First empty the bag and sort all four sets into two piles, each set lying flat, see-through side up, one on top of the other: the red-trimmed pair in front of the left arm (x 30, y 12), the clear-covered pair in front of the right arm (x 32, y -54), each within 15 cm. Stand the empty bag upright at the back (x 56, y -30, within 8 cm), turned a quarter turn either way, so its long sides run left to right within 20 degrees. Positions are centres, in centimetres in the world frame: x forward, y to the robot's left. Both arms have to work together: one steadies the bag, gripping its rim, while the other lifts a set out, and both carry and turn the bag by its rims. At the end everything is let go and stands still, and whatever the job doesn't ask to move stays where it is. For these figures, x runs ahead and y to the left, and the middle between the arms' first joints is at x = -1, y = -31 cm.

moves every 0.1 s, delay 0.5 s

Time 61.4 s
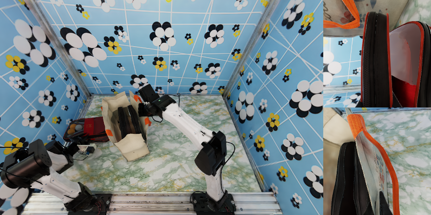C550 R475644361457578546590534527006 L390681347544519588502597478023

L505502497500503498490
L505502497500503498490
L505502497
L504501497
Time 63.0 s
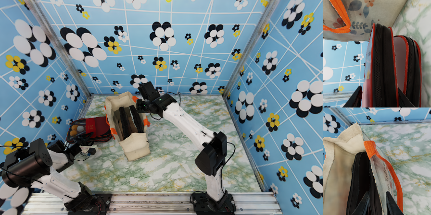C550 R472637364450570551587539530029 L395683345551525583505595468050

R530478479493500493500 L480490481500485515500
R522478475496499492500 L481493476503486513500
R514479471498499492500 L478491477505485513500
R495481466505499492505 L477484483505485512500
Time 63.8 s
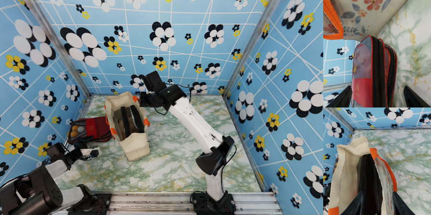C550 R478623362451570553587540528045 L400682335538546580509585447075

R458547508510507484500 L477459507490475492500
R474569522501507480500 L477452511490474490494
R488577526496506477500 L478452511488473489500
R498566518494503479500 L480453511488472488494
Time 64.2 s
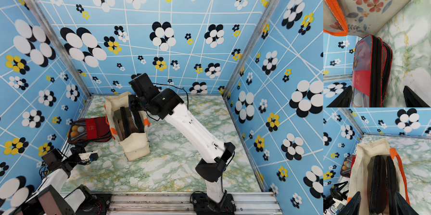C550 R467610348449561560586534539052 L400679327530547583517583447073

R504553513494502482500 L481452512487471488500
R509541507495501484500 L481452512488470488495
R509535503496501486500 L481451513488470488500
R508534501496501486500 L482450513489470489500
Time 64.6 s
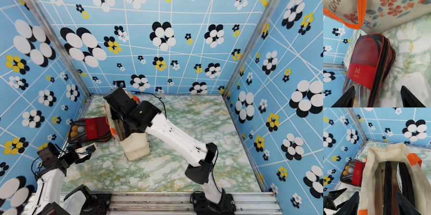C550 R452616347453556568588525540056 L400671327526555579541568439065

R507534500496501486500 L484449514489470489500
R507534500495500486500 L485448515490470489500
R507534500495500486500 L486448515490470489500
R507533500495500488500 L488449515491470490500
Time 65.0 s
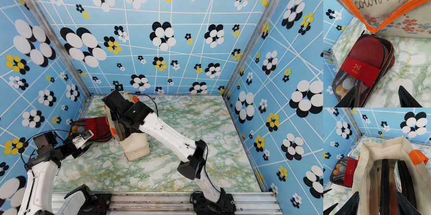C550 R450624351457560568590521539056 L401662329524565572562546437059

R507524499496500491500 L490450515491470490500
R506512499498501495500 L492451515492470491500
R504505500 L492451516492469491500
R502502500 L494453517492469491500
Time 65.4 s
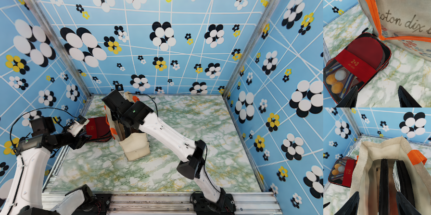C550 R450625351459561568590519538056 L403650332525575561584514448058

L495455517493469490500
L497458518493470490500
L499460518493470490500
L501463520494470491500
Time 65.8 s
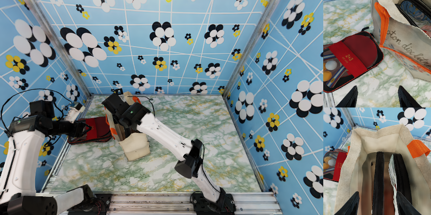C550 R452631351464567566592512538056 L406639336527582551594488469058

L503466521494470491500
L504476522495472492500
L505483525497473493500
L504497524500479497500
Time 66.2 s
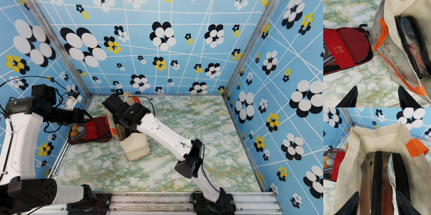C550 R452632351465567566592511537056 L410629340530586542595468497058

L503503527505484500500
L496503526510489504500
L491500528515493507500
L486488527519495509500
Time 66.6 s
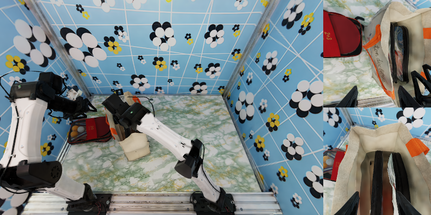C550 R452632351465567566592511537056 L417624344535587534585456527058

L484480525520497510500
L483474522521497510500
L483474520520498510500
L483474519520498510500
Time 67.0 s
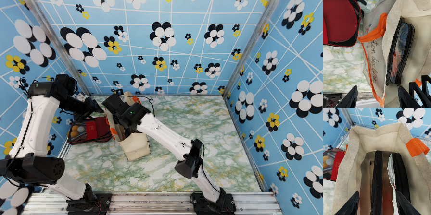C550 R452632351465567566592511537056 L422631345538589525578455543058

L484474518520498510500
L486477517518498510500
L488483516514499508500
L491491516509499506500
